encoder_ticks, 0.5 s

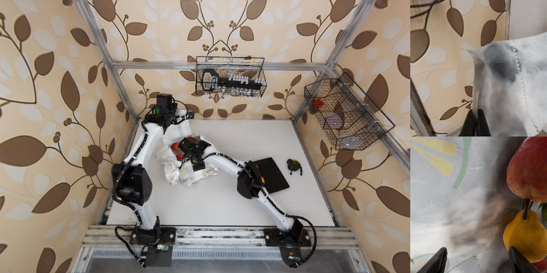R joints 53 150 142 -67 16 -56, 368 118 45, 36 5 -93, 89 29 36, 67. L joints -9 102 100 -29 -6 90, 525 236 293, 85 -4 -53, -53 9 -84, 2. Camera -122 69 890, 62 0 -78, 1 -100 0
2656,3757,3660,1290,2228,1407,67,1945,3213,3182,1716,1984,3073,2

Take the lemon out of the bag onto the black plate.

2649,3731,3667,1339,2255,1396,68,1945,3217,3182,1709,1981,3065,0
